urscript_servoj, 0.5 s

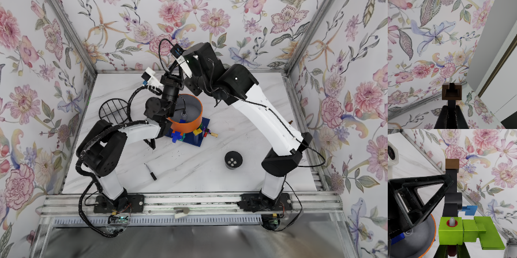R joints 51 104 132 -66 28 -13, 343 -5 407, 80 25 -55, 53 -71 46, 10. L joints -38 101 57 80 -17 -77, 410 52 387, 79 -24 56, -54 13 83, 8. Camera -159 4 903, 50 -1 -87, -1 -100 0
servoj([0.8860, 1.8190, 2.3097, -1.1471, 0.4828, -0.2334]) # right
rq_move(229) # right
servoj([-0.6575, 1.7674, 0.9939, 1.3958, -0.3012, -1.3376]) # left
rq_move(234) # left

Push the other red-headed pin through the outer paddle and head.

servoj([0.8873, 1.8281, 2.3237, -1.1711, 0.4851, -0.2343]) # right
rq_move(193) # right
servoj([-0.6540, 1.7661, 0.9900, 1.3985, -0.3004, -1.3477]) # left
rq_move(255) # left
